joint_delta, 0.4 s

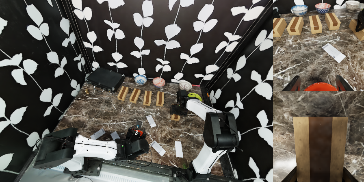R joints 7 107 70 -39 3 12, 384 -269 36, 24 -3 -97, -11 -99 1, 60. L joints -76 88 39 5 -54 -37, 211 3 112, 87 -22 -44, -25 -97 -2, 60. Camera -61 19 797, 64 2 -77, 7 -100 3

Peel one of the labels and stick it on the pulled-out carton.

R523473584377500489512 L500500500500500500501
